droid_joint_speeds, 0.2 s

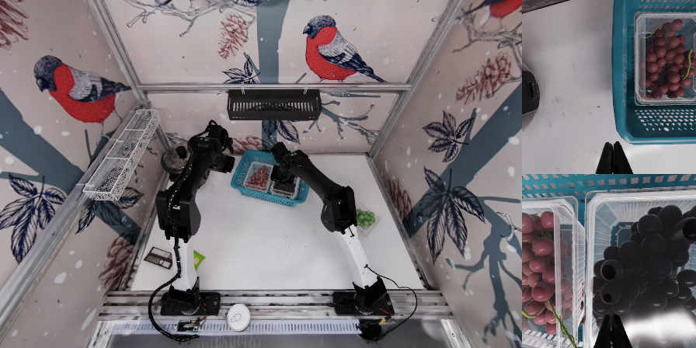R joints 31 142 137 -64 4 44, 493 -33 87, 34 12 -93, -23 -95 -21, 0. L joints -10 119 119 -67 5 5, 478 202 187, 37 -14 -92, -28 -96 3, 0. Camera -126 53 880, 64 0 -77, 0 -100 0

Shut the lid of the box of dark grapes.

[0.01, 0.12, 0.15, -0.03, 0.00, 0.01, 1.00, 0.00, 0.00, -0.01, 0.00, 0.00, 0.00, 1.00]
